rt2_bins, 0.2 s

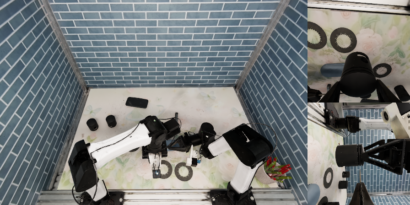R 197 -22 155, -28 96 0, -1 0 100, 2. L 152 60 174, 3 2 -100, -7 100 2, 56. Camera -130 62 889, 64 0 -77, -1 -100 0

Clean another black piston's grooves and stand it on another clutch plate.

0 127 131 128 128 128 128 255 128 128 128 128 128 129 211
